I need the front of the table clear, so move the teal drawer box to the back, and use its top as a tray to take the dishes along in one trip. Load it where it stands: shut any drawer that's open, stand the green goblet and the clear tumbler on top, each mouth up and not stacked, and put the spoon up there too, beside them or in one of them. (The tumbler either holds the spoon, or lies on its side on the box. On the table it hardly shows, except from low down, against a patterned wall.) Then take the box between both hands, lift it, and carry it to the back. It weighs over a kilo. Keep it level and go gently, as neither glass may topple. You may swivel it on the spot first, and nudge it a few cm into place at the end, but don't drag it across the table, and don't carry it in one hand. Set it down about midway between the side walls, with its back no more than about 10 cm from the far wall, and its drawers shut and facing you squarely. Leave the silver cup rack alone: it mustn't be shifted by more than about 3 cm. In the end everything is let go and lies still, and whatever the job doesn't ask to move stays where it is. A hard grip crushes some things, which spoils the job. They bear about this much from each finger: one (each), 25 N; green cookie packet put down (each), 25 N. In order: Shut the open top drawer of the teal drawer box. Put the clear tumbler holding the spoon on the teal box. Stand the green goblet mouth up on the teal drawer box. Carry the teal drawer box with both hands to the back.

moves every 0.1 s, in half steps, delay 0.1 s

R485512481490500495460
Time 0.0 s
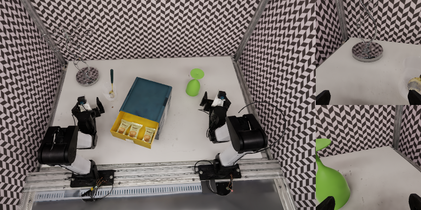C561 R578714386517510598598505483095 L410715378473515595596498528094

R468524460482500491460
R449522443481496489460
R443518439483496489460
R451518443483496487460
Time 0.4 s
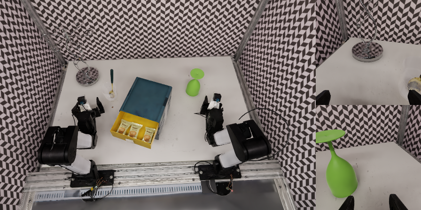C561 R569714380511515598599502488027 L410715378473515595596498528094

R453520441485496487474
R453520437485496487490
R453518437487496487500
R455514438489494489500
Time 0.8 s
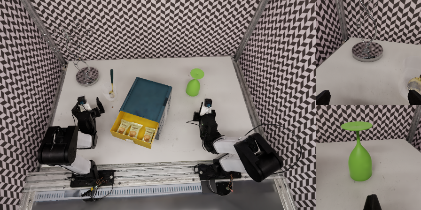C561 R556714370502518598600496499000 L410715378473515595596498528094

R459514438489496489500
R461516436489494489500
R461512436491494487500
R463506436493492488500
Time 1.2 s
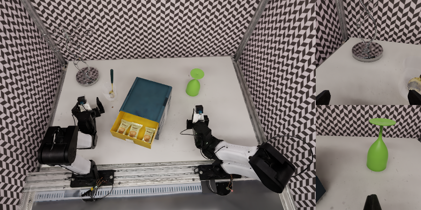C561 R547714361494521598599493508000 L410715378473515595596498528094

R461500438495492490500
R459490440496492492500
R459484440496490494500
R459482440498490496500
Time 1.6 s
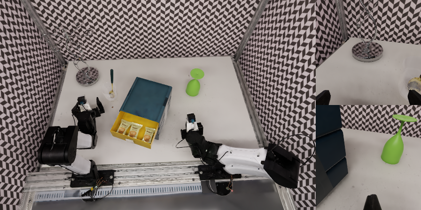C561 R537714350482524595597488521000 L410715378473515595596498528094

R482486461
R482488461498496496500
R476484455498492496500
R459478438498484498500
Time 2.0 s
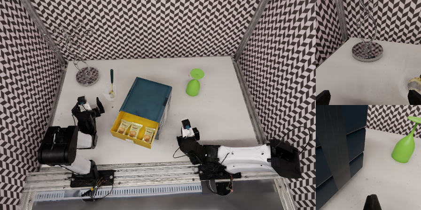C561 R530712341474526593594486530000 L410715378473515595596498528094

R474482457500492500500
R480486459500494498500
R478486453500492496500
R463478436500484498500
